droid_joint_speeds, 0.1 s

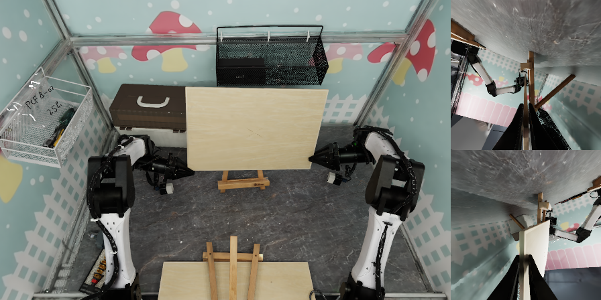R joints -16 135 111 -77 -67 101, 456 -273 134, 19 90 -39, -88 33 35, 15. L joints 2 131 98 -70 71 -97, 408 164 113, -3 -95 -33, 93 9 -36, 8. Camera -122 44 880, 64 0 -77, 0 -100 0

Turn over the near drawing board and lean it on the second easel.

[-0.01, 0.04, -0.08, 0.04, 0.13, -0.07, 0.91, -0.05, 0.07, 0.12, -0.11, -0.36, 0.03, 0.97]
